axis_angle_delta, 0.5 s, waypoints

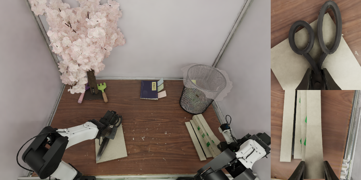R 166 -451 97, 46 6 -89, 23 -97 5, 32. L 273 161 29, 41 -6 -91, -29 -96 -7, 22. Camera -148 24 888, 66 -1 -75, 0 -100 2

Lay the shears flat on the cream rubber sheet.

right position: -0.4 1.2 -1.8; rotation: 0.87 -0.42 0.25 3.8; gripper: 0.0
left position: -1.0 0.6 -0.4; rotation: 0.49 0.87 -0.06 2.9; gripper: 0.0
